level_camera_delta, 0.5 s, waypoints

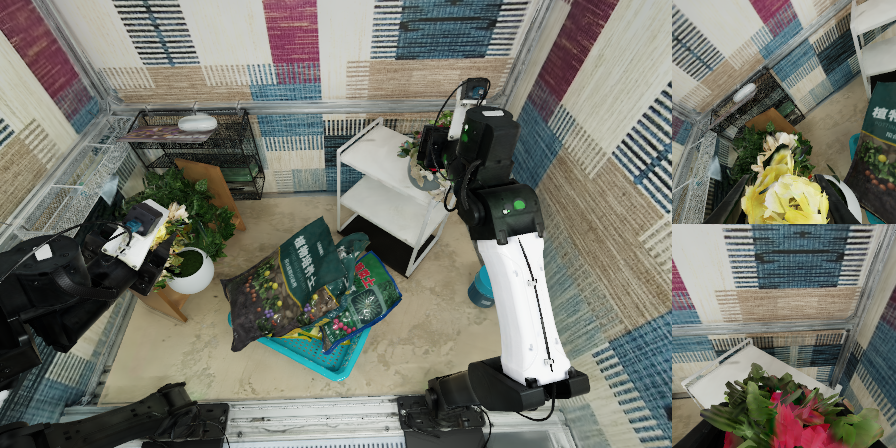R 212 352 505, 8 18 98, 100 0 -8, 74. L -296 401 306, 15 30 94, 78 55 -29, 45. Camera 893, -1 78 62, 100 1 0

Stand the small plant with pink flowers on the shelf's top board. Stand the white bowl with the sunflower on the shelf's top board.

R516491574507504501460 L555467490504540493455
